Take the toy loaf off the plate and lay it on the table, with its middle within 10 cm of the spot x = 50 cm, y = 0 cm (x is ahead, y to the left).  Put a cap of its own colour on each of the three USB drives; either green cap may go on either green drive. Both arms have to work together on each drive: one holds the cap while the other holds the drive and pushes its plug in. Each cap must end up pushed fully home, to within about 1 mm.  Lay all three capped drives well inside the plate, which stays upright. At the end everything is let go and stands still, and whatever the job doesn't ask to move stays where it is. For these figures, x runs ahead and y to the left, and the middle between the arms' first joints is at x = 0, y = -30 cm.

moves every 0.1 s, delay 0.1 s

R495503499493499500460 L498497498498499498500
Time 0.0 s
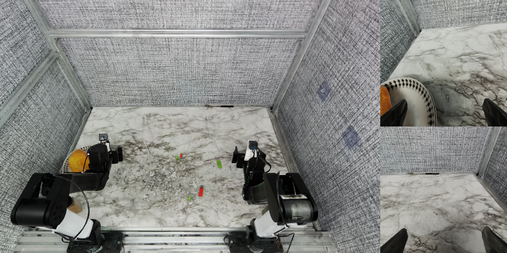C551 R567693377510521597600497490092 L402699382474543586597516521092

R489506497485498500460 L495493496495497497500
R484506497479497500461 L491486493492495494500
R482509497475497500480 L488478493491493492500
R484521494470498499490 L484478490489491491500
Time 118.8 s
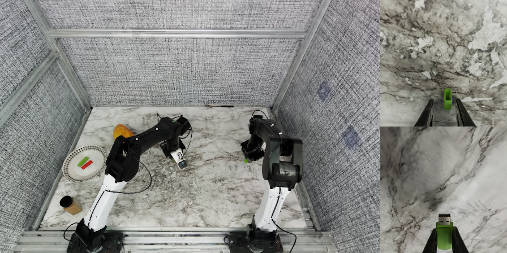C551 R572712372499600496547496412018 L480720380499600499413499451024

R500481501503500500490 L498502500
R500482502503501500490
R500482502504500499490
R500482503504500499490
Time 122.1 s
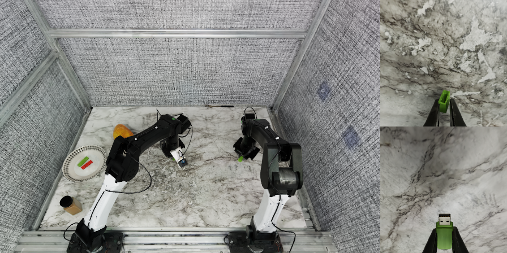C551 R562707372499600505577504436017 L479715378497600496417496445010

R473490504510469502490 L492488489487474499492
R473489505510470502490 L490490486485473499492
R473488505510470502490 L493488487486473499492
R473488505511470502490 L494487486486473498492
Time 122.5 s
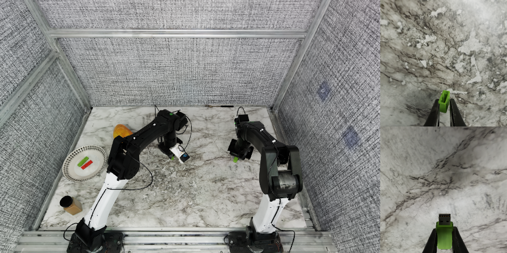C551 R555707372498600510591506460017 L477713377499599485432489428010

R473488504511469501490 L494487485486473498492
R473489504511469501490 L495487486486473498492
R472488505511469501490 L496486487487473498492
R472488505511469501490 L497486488487473498492
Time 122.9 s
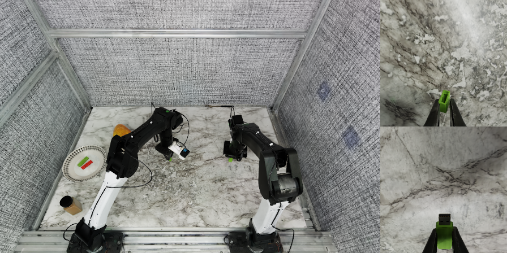C551 R548705372495599515599507487017 L474711373504596474452479415010

R472488505512469501490 L497486488488473497492
R472488504512470501490 L497486488487473497492
R472488504512470501490 L496485488487473497492
R471487505512470501490 L497479489488473497492
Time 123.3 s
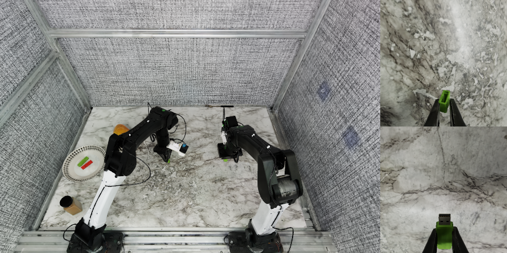C551 R541705372491598520599506515017 L472711371510593464475468409010

R471487505513469501490 L498476489489473497492
R470487505513469501490 L498473489489473497492
R470487504513469501490 L499469490490473497492
R470486505513470501490 L499468491491472496492
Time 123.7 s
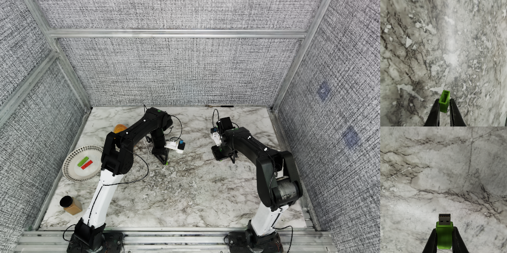C551 R535704373488596524592502538017 L470712368517588456496456410010

R470486504514470501490 L499469491491472496492
R470486504514470500490 L499470493491472496492
R469486504514469500490 L501472497493473495492
R469485504514469500490 L502473498493473495492
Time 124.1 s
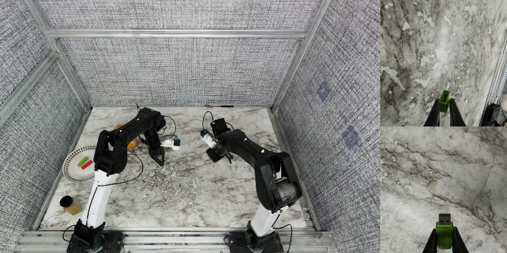C551 R527703373483594528577495564017 L467708364528582451522444420010

R469485504515470501490 L502474497493473495492
R469486504515470501490 L502473498494473495492
R469485503515470501490 L502473499494473495492
R468484503515470500490 L502473500495473495492
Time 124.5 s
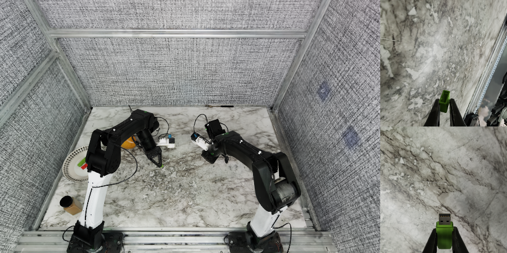C551 R520702373478592532557486581017 L465706360539577450542436435010

R468484503515470500490 L502474500495473496492
R468485503516470500490 L501475500494473496492
R468485503516470501490 L501475501494473496492
R468486503516470501490 L503478504498480495492
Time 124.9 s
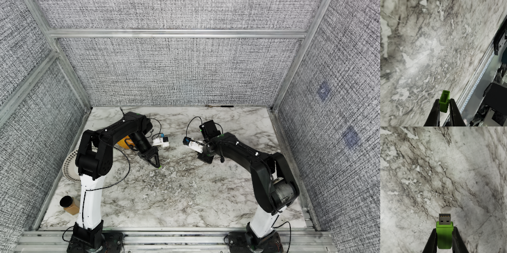C551 R513701374473590534536476590017 L464703358549574453556432452010

R468487502516470500490 L505480506501487495492
R468488502516470500490 L506481507504493495492
R468489501516470499490 L506483506504496495492
R468490501515470499490 L504483504504497495492
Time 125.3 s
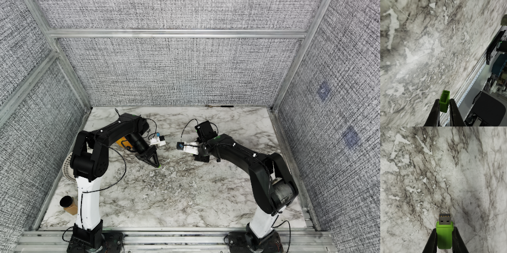C551 R505698374465586538508462592017 L463702358555571457563430465009

R467492501515471499490 L504483504505498495492
R466492501516471499490 L503485503504498496492
R466490502517471500490 L502489503503499497492
R465488503517471500490 L500496502
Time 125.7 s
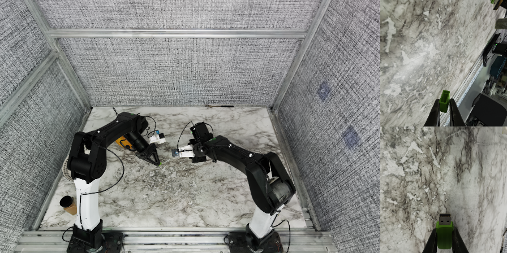C551 R498698374460583539484452586017 L465698359558571461561430464009

R465488503517471500490
R465488503518471500490 L499502500
R464485504519471501490 L500502500
R463483505520471501490 L500502500
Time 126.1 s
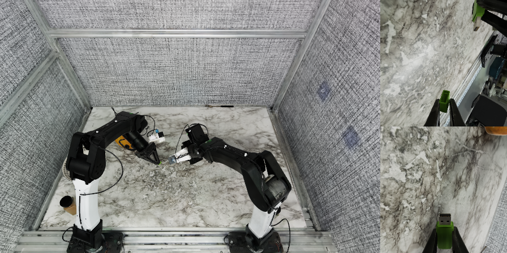C551 R491699373454580538461443573017 L464697359560570461561429464009

R463482505520471501490 L500502500
R462484504519474502490 L500502500
R462486503517476502490 L500502500
R470487503513482503490 L500502500
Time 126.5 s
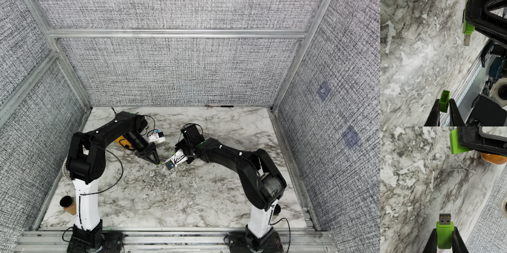C551 R485698374448577538446436555017 L464697359560570461561429464009

R473490501509488504490 L500502500
R476492500506492504490 L500502500
R475494499505494505490 L500502500
R477495499504495504490
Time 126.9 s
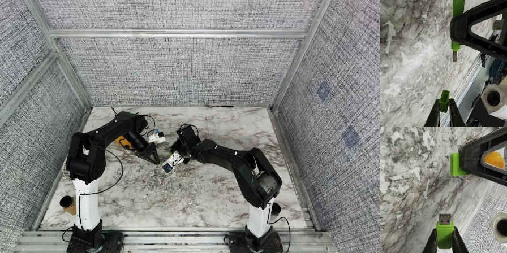C551 R479698374445575537440433544017 L464697359560570461560429464009

R481493501504496504490
R484491501504497504490
R484489500504498504490
R484489498504498505490
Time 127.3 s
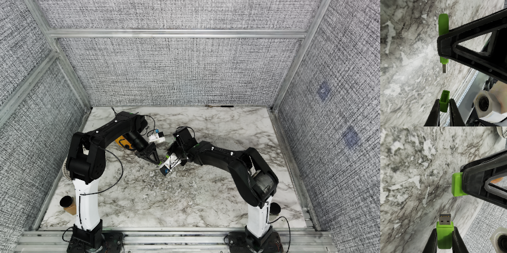C551 R476700372444574536438433542017 L464697359560570461560429464009

R485489498503498505490
R488490500502499505490
R491491501502499504490
R492491501502499504490
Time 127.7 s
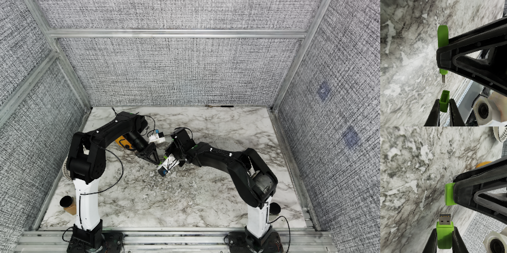C551 R474699371443574537438432540017 L464698359559570461560429464009

R492491501502499504490
R492491501502499504490
R492491501502498504490
R493492501502498504490
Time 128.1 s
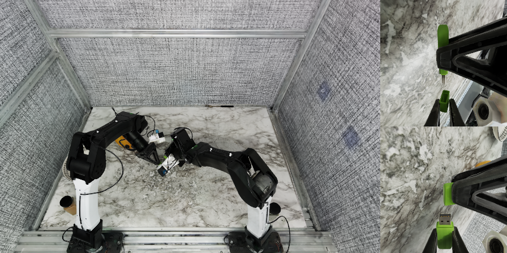C551 R473699371443573537439432540017 L464698359559570461560429464009

R494493500501499503490
R496495500
R497497499
R498497499
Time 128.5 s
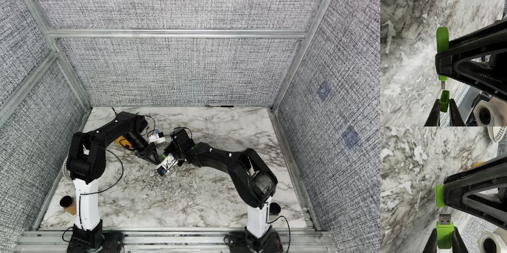C551 R472698371441572538440430539017 L464698359559570461560429464009

R499498500
R499498500
R500498500
hold
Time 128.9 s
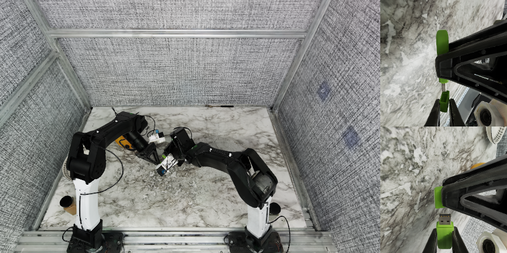C551 R472698371440571537440430539017 L464698359559570461560429464009

hold
R500498501
R500498501
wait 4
R500500499498500495490
R499501497495501491490
R499502495494501487490
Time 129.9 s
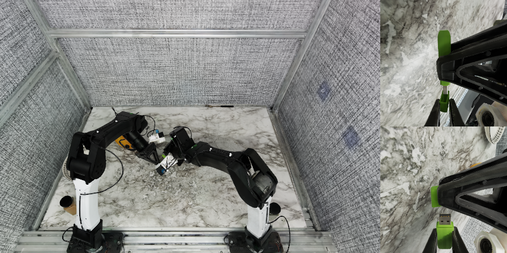C551 R471697371440571537440430539017 L464698359559570461561429464009

R503513492492502484490
R509524490491502484490
R510528490492502486490
R510525491494501489490
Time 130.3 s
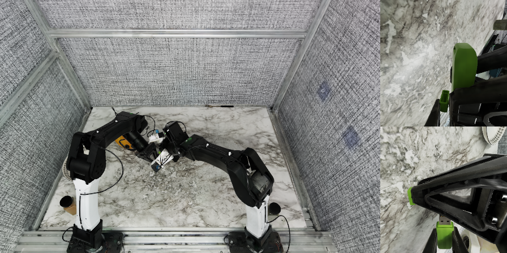C551 R468692371446576535436435541017 L464698359559571461561429464009

R508521495496501492490
R507517497497501494490
R506516499497501494490
R506515499498501495490
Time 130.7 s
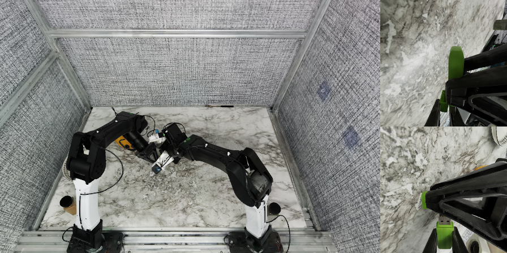C551 R469694369449579533433439543017 L464698359559571461561429464009

R505515499498501495490
R505514499498501495490
R504511498498501496490
R502506499
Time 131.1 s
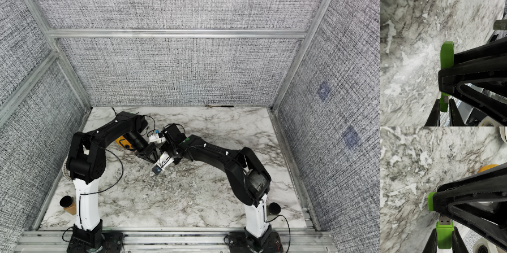C551 R470697369452582532432442544017 L464698359559571461561429464009

hold
hold
R499498500
R499498500
R499498500
R499498500
R499498501
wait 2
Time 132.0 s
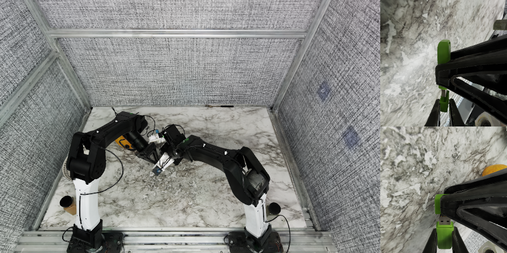C551 R471698369453582532431443545017 L464698359559571461561429464008

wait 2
R501501499
R501502499
R499502497
R498502495
R498502494
R498502494
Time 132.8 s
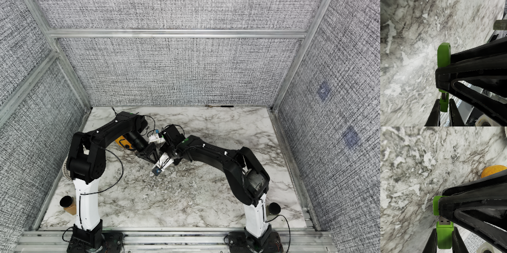C551 R470698369453582532431443545017 L464698359559571461561429464008

R500502496
R500502497
R500502497
R501502497
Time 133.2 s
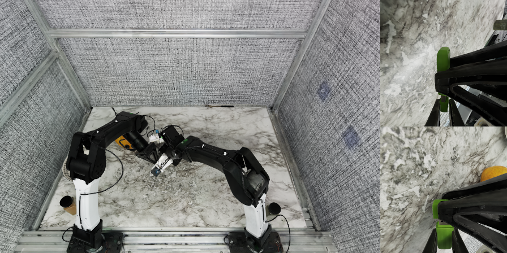C551 R470698368454582532431443545017 L464698359559571461561429464008

R501502497
R501502497
R501502497
R501501497
R500499497
R500499497
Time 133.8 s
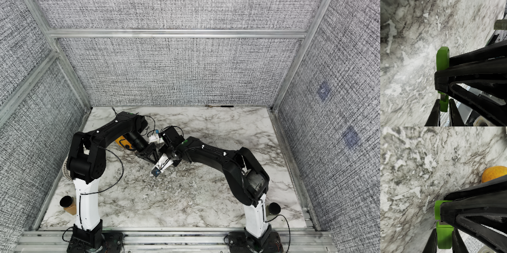C551 R470699368454582532431443545017 L464698359559571461561429464008

R500498498
R500498498
R500498498
R500498498
R500498499
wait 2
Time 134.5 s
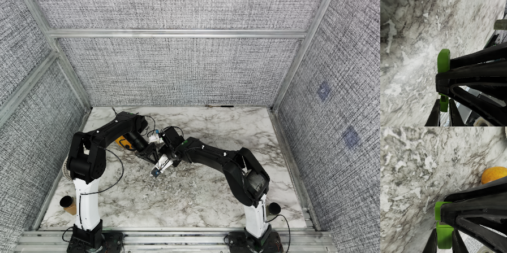C551 R470698368453582533431443545017 L464698359559571461561429464008

hold
R498500495499499500490 L501499502502500499493
R495500491499498500490 L502499504503500498493
R491501483497496501490 L504498508505499497493
R486501477495494502490 L506498512507499496493
R482501470493492503490 L508497516510499494493
R479502465492490503490 L509497519512499493493
R479502464492490503490 L510497520512499493493
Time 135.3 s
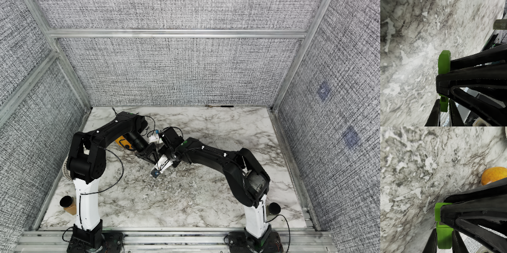C551 R469698367454582533431443545017 L464698359559570460561429465008

R477502460491489504490 L511496523514499492493
R475502457490487505490 L512495526515499491493
R473502455489486506490 L513495528516499490493
R472502453489486506490 L514494530518499490493
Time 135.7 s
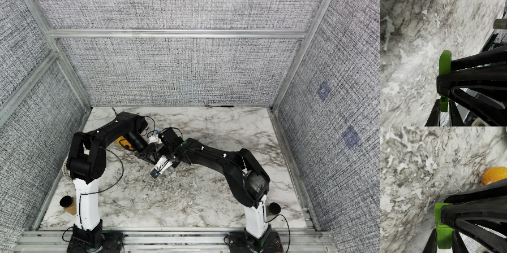C551 R469698366455583534431444545017 L464698358559570460561429465008

R472502453488485506490 L514494531518499489493
R471502451488485506490 L515494532519499489493
R469502448487484507490 L516494534520499488493
R468502445487483507490 L516493536521499488493
R468502445487483507490 L517493536521499488493
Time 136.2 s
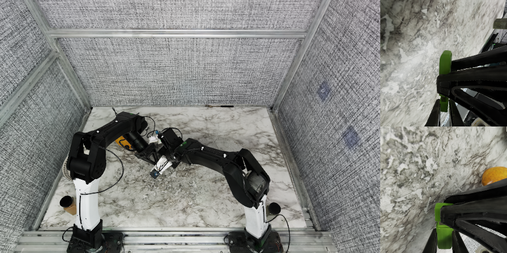C551 R469698366455583534431444545017 L464698358559570459561429466008

R468502446487483507490 L517493536521499488493
R468502446487482507490 L517493537521499488493
R468502446487482507490 L517493537521499487493
R468502446487482507490 L517493537521499487493
R468502447487482507490 L517493537521499488493
R468502446486482507490 L517493537522499487493
R468502446487482507490 L517493537522499487493
R468502447487482507490 L517493537521499487493
R468502447487482507490 L517493537522499488493
R468502447487482507490 L517493537522499488493
R468502447487482508490 L517493537522499487493
R468502446487482508490 L517493537522499487494
R468502446487482509490 L517493537522499488493
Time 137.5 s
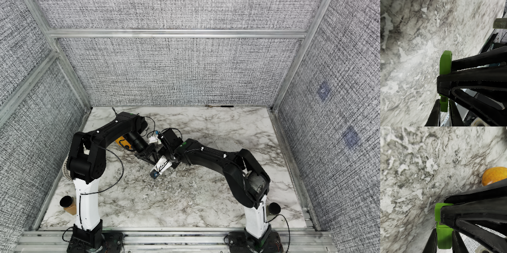C551 R469698366455583534431444545017 L464698358559570459561429466008

R468502446487482509490 L517492538522499487493
R468502446487482509490 L517492538522499487494
R467502447487482509490 L517492538522498487494
R467502447487482509490 L517492538522498487494
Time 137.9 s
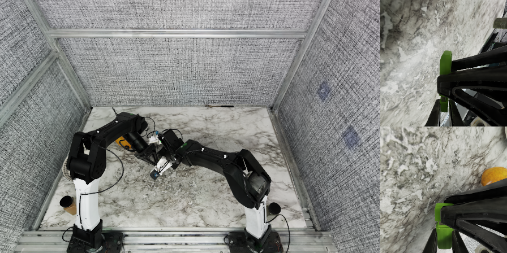C551 R469698366454582535432443545017 L464698358559570459561429466008

R467502447487481508490 L517492538522498487494
R467501447487481508490 L517492538522499487494
R468501447487481508490 L517491538522499487494
R468501447487481508490 L517491538522499487494
R467501447487481508490 L517491538522499487494
R467501447487481508490 L517491538522499487494
R467501447487481508490 L517491538522499487494
R468501447487481508490 L517491538522499487494
R467501447487481508490 L517491538522499487494
R467501447487482509490 L517491538522499487494
R467501447487482509490 L517491538522499487494
R467501446488482509490 L517491538522499487494
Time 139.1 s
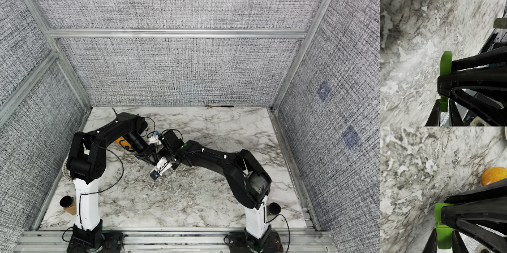C551 R469698365454581535432442545017 L464698358559570459561429467008

R467501446488482509490 L517491538522499487494
R467501446488482509490 L517491538522499487494
R467501446488482509490 L517491539522499487494
R467501446488482509490 L517491538522499487494
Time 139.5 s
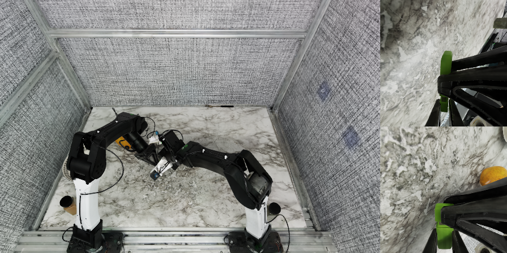C551 R469698365453580536433441545017 L464698357559570459561428467008

R467501446488481508490 L517491539522499487494
R467501446488481508490 L517491539523499487494
R467501447487481507490 L517491539523499487494
R467501447487481507490 L517491539523499487494
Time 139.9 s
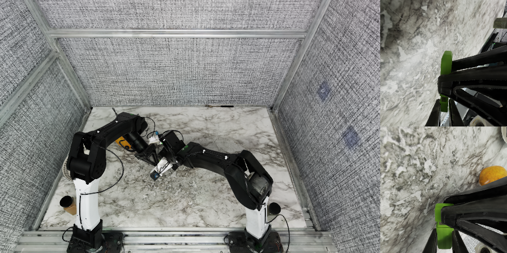C551 R469698365452580536434440545017 L464698357559570459561428467008

R467501447487481507490 L517491539523499487494
R467501447487481507490 L517492539523499487494
R467501447487481507490 L517491539523499487494
R467501447487481507490 L517491539523499487494
R467501446487481507490 L517491539523499487494
R474501459489483506490 L515493534520499489494
R481501471491485506490 L513494530518499490494
R481501471491485506490 L513494530518499490494
R486501480492487505490 L511495527516499492494
R489501486492488505490 L509495523514499493494
R492501491493489504490 L508496521512499494494
R491502491494490504490 L506496519511500496494
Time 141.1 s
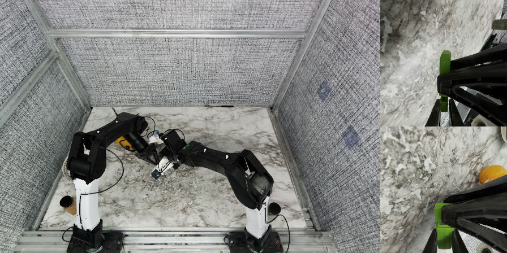C551 R470698366451580536434440545017 L465698358560569460560428466008

R492502494496493502490 L503497514509500498494
R493502496497495501490 L500498510507500500494
R495501499498496501490 L499499508505500500494
R496502501499497500490 L498499506504500501494
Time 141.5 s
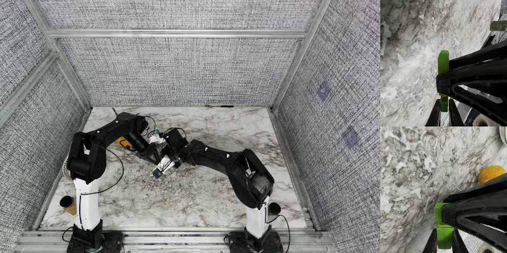C551 R471698367450580534434440545017 L466698359561569461559427465008

R498501504500498500490 L497500505504500502494
R499501506501499500490 L496500503503501502494
R501501509501500499490 L495500501501501503494
R501501509 L495500501501501503494
R500501508 L495500501501501503494
R499502506 L495501501501501503494
R499502506 L495501500501500503494
R499503506 L496502500
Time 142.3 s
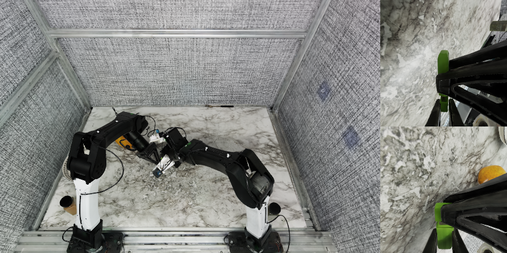C551 R471698367450580534434439544017 L466697359561569461559427465008

R499503505 L496503500
R500503504 L496502500
R500502504 L497501499
R501501504 L498500499
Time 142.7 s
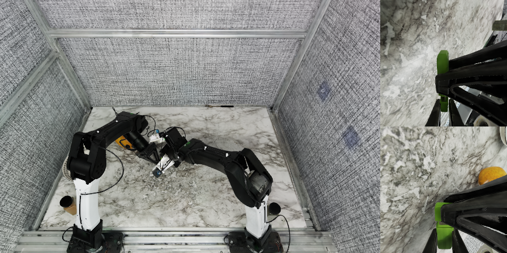C551 R470698367450580533433440544017 L465698359560570461560429464008

R501501503 L498500499
R502500503 L499500498
R502500502 L499500498
R502500502 L499500498
R502500502 L499500498
R501500502 L499499498
R502500502 L499499498
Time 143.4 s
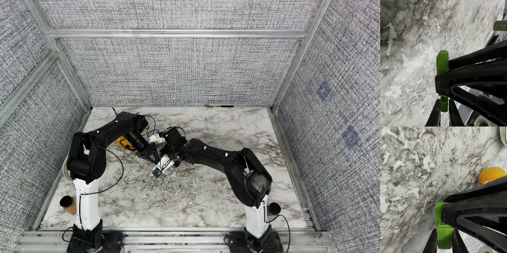C551 R470698368450580533433440543017 L465698360560571462560429463008

R502500502 L499499498
R501500502 L499499498
hold
hold
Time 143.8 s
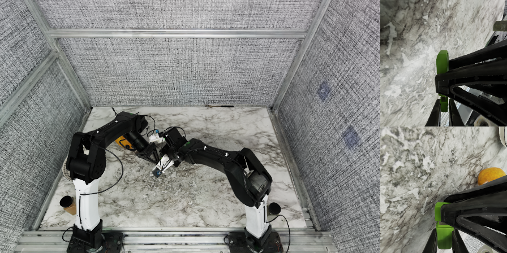C551 R470698368449580533433440543017 L465698360560571462561429464008

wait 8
R502500502
R502500503
R503499505
R504499506
R504499504
R503498502
R502498502
R502498501
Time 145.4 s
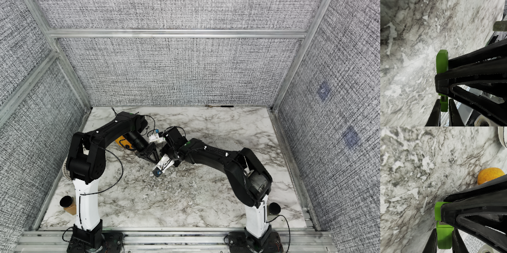C551 R470698368449580532433439543017 L465698360560571462561429464007

R502498501
R501498500
hold
R501498500
R501498500
R501498500
R501498500
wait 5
R501499500
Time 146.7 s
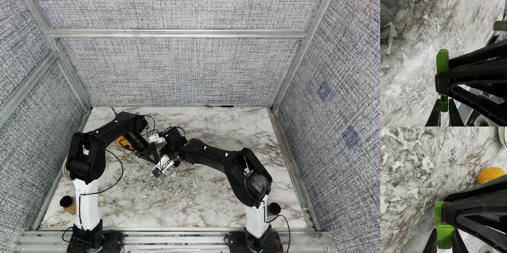C551 R470698368449580533433440543017 L465698360559571462561429464007

hold
hold
R496497496499497501490 L503500506503500498494
R490497491498495503490 L505501510505500497494
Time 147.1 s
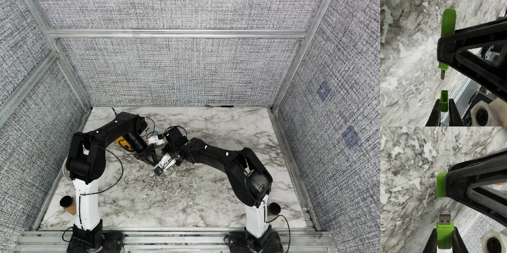C551 R473699371455581537433441545017 L463697357557570458563429467007

R489496491498495503490 L505501511506500497494
R490496493498495504490 L505501510505500497494
R492496495499496503490 L505500509505500497494
R494498496499497502490 L504499507503500497494
